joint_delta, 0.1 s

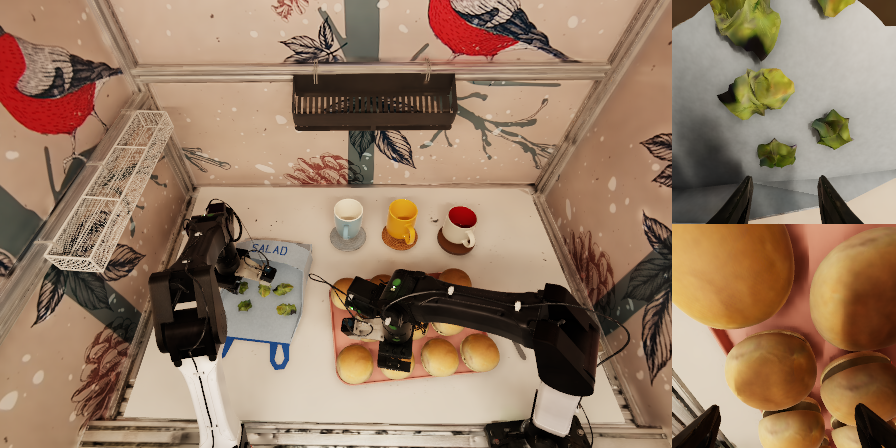R joints 55 108 81 -67 4 -19, 200 -44 85, 0 -10 -100, 96 -27 3, 92. L joints 3 125 98 -62 1 111, 420 328 48, 0 0 -100, -95 31 0, 48. Camera -74 108 897, 61 -5 -79, -10 -99 -1

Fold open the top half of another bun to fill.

R517493494485502512501 L500500500500500500499
